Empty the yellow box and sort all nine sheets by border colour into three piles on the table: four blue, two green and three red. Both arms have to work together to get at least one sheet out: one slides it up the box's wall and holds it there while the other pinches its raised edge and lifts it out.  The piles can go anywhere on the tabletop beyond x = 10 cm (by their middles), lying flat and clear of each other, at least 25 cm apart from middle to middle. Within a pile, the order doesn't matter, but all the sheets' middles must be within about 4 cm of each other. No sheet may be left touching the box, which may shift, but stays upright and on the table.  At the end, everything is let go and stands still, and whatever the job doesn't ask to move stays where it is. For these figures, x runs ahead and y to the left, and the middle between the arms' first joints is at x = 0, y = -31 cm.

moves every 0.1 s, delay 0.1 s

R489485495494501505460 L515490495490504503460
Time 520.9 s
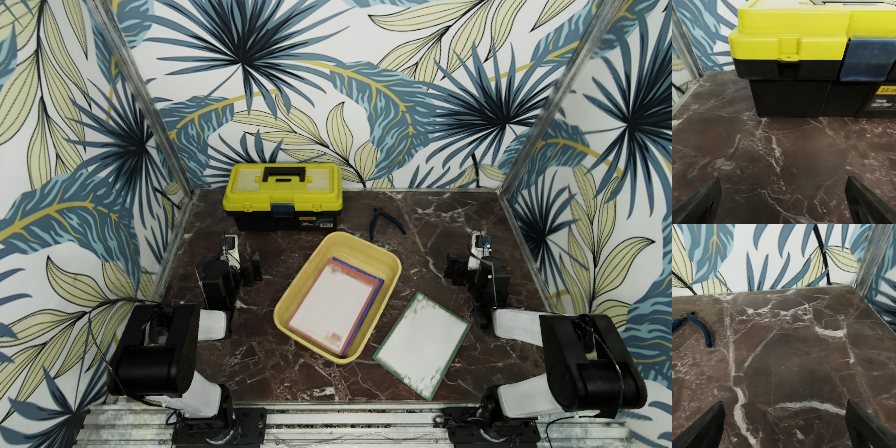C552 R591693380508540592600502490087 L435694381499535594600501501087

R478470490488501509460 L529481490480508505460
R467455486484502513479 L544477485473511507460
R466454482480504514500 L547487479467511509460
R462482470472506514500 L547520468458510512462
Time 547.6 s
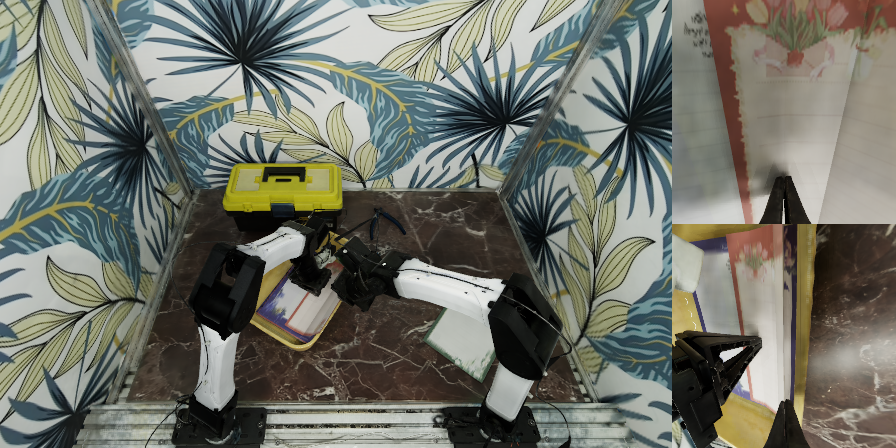C552 R504698350462590522577544454001 L489715359520597487584476451000

R503489498 L489471501501501506500
R506477497 L483464504504501509500
R513460493501503501499 L468469511508501512500
R520445489503506502499 L456472518510501513500
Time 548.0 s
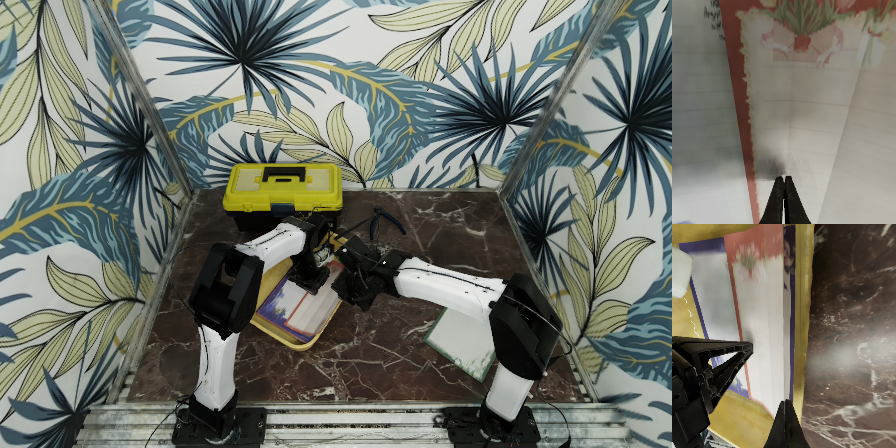C552 R504696350463590522577543453001 L486713358513598486585481451000

R531436487507517505499 L451481526512501512500
R539435489510527506499 L448490531512501512500
R549453502509529504499 L463500525509502508500
R556476512506526502499 L478506518507504504500
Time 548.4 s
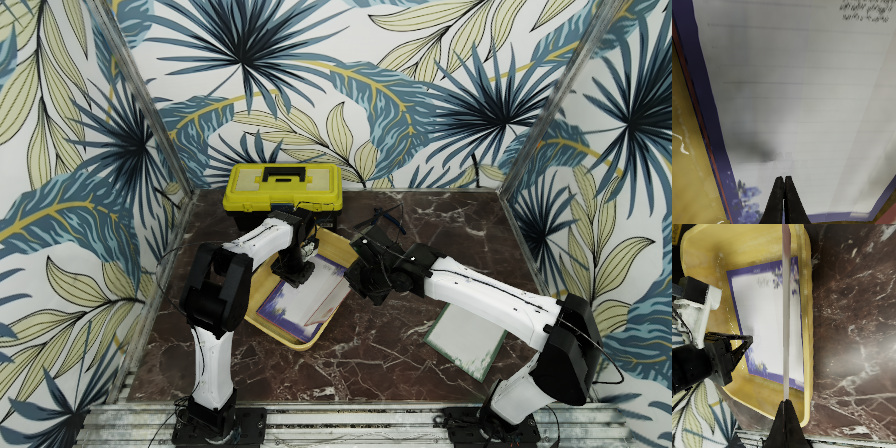C552 R511676348460585534567553447001 L472711364502600492588495452000

R561497528504523500499 L491509512505504502500
R565506539503521499499 L496511509504503500500
R562503543505518501499 L499510508503503500500
R556498544507514502499 L500508507503502500500
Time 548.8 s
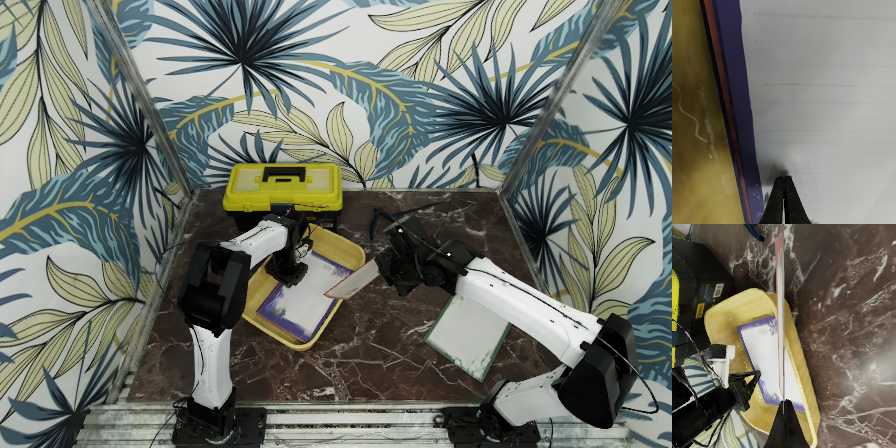C552 R531674357469584545551554433001 L468715365499600494587498450000

R552494543509512503499 L500503508503502500500
R549494543509510504499 L500503506
R548495543509510504499 L499503506
R548498544508509504499 L499503505
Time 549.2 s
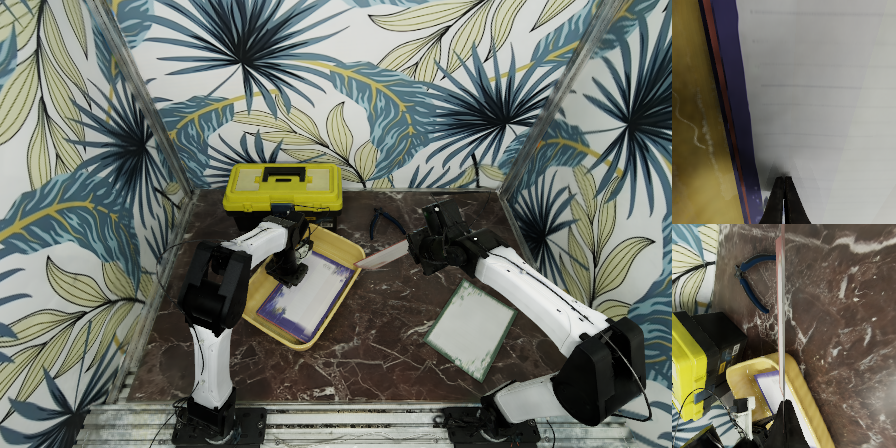C552 R551673372477580555537559428001 L468716366499600495587499450000

R547501545507509503499 L499503505
R546500547507509503499 L499503505
R545494550509509503499 L500503505
R546488552511510504499 L500503505
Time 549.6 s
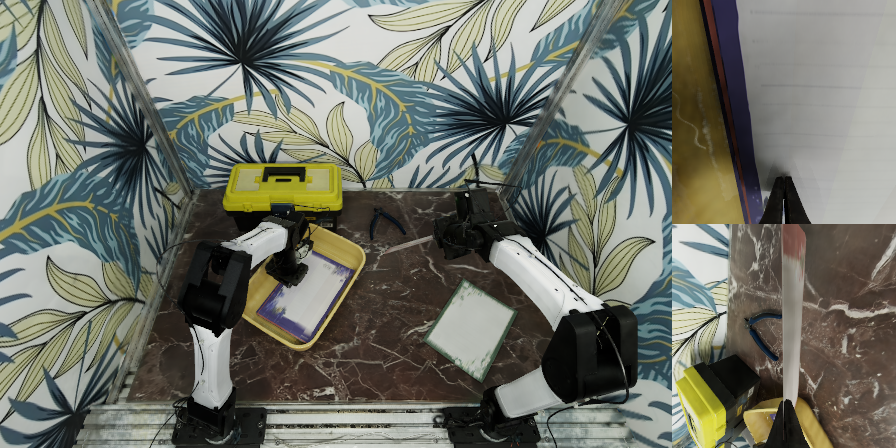C552 R570677385484579559525561425001 L468716366499600496587499450000

R547488552512510503499 L499503505
R547489552511510503499 L499503505
R545491550510511503499 L499503504
R543492548510511503499 L499503504
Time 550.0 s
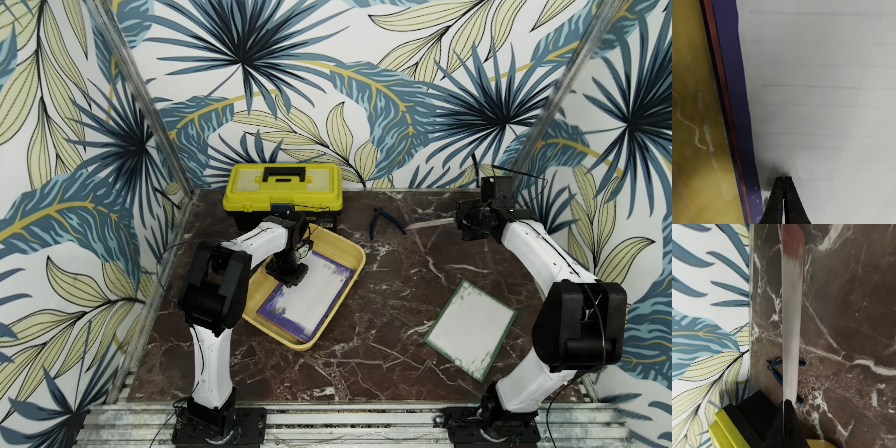C552 R587677400491574566512567427001 L468716366499600496587499450000

R537494541510512503499 L499503504
R532497536510513503499 L500503504
R519495524508509503499 L499503504
R510492516507506502499 L499502504
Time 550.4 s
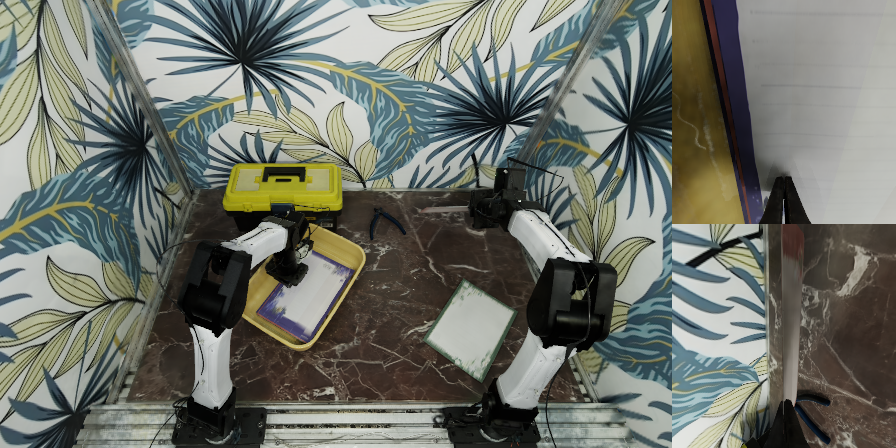C552 R600679411497571571502571429001 L468716366499600496587499450000

R504489509506504501499 L499502504
R503488508506503500499 L500503504
R503489507505503500499 L499503504
R502490506505502499499 L499503504
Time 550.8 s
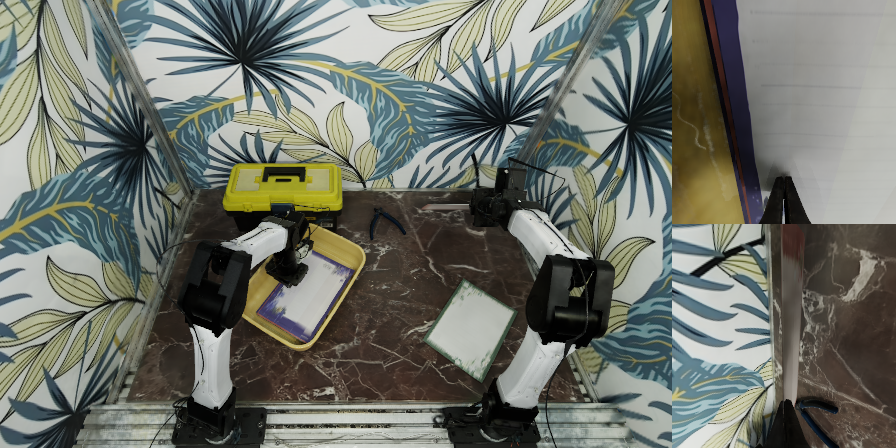C552 R601679413498569572500572431001 L468716366499600496587499450000

R502491505504502499499 L499503504
R501493503503501499499 L499503504
R500495501 L499503504
R499496500 L499502504
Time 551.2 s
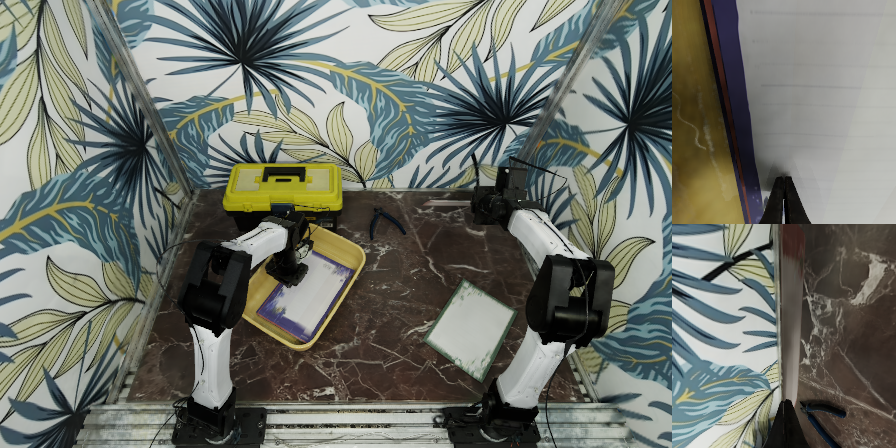C552 R602677415500567574499574433001 L468716366499600496587499450000

R499497499 L499502504
R499498499 L499503504
R499498499 L499503504
R499498499 L499503504
R500498499 L499503504
R500498499 L499502504
R500498499 L499503504
R499498499 L499503504
R499498499 L500502504
R499498499 L499502504
R500498499 L499503504
L499503504
L499503504
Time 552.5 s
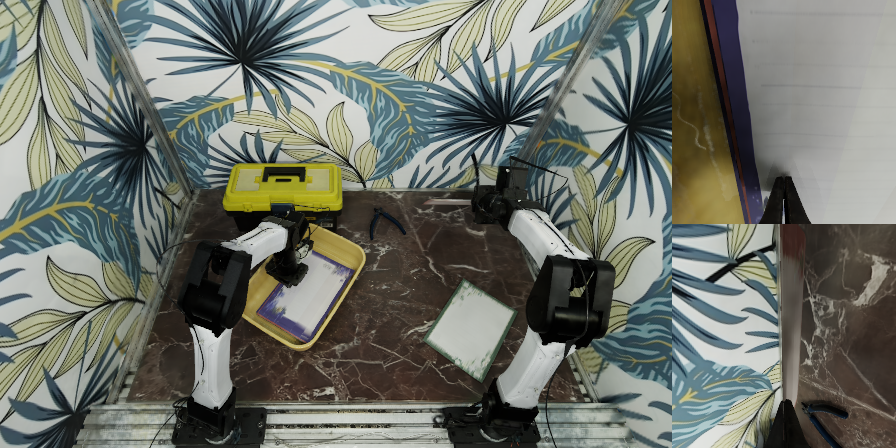C552 R602676415500566575499575434001 L468716366499600496587499450000

L499502504
L500503504
L499502504
R500512494 L502503503
R500523488 L504503501
R499533481496500500499 L506503500501502499500
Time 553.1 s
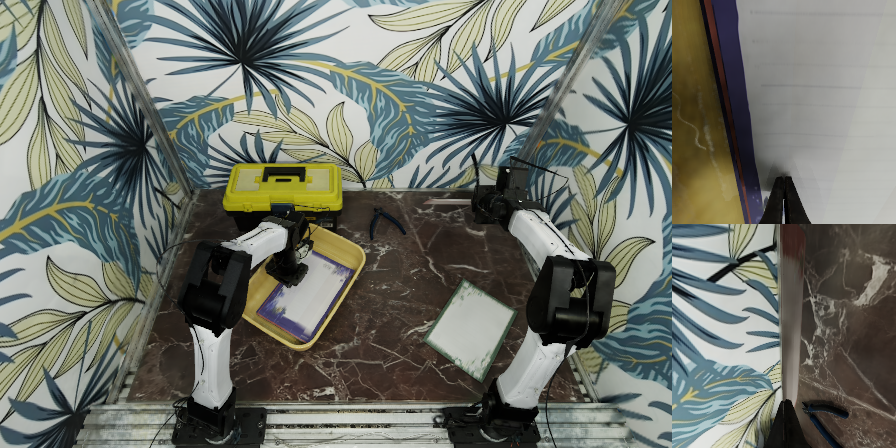C552 R602677414500566575499575434001 L468716366499600496587499450000

R499536478493500500499 L507503500
R500538476488500500499 L509503498500501498500
R501543471484500500499 L510503497499501497500
R502552464478500499499 L511503496499501496500
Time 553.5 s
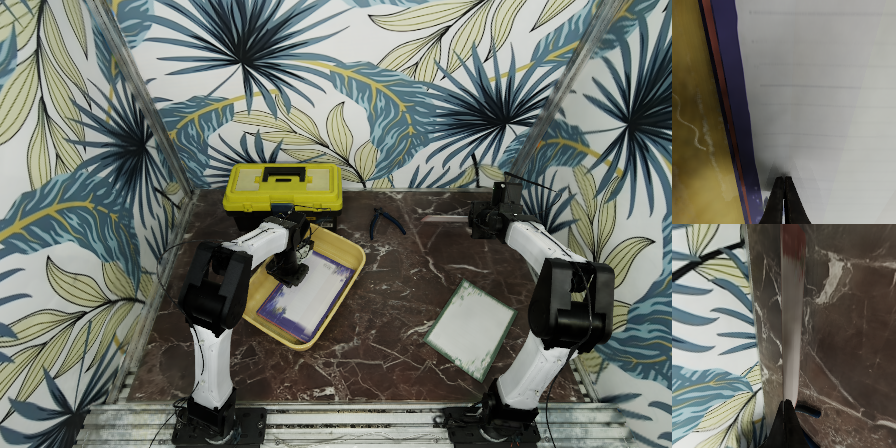C552 R601687407500572569498569428001 L469716366498600497586500450000

R502564457474500499499 L513503495498501495500
R503566458474500499499 L514503494498501495500
R503568460476500500499 L516503493497501494500
R503555469481500500525 L517504491497501494500
